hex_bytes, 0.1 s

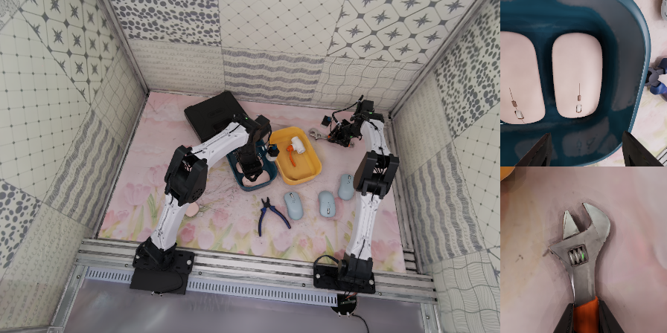R 376 966 655, -40 86 31, 40 -14 91, 24. L 19 895 444, 9 98 -17, 36 -19 -91, 63. Camera 983, 2 88 47, 100 -2 0

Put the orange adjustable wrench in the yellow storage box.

8287E67C28127FF818FFF79B80B79F8157F470D55A
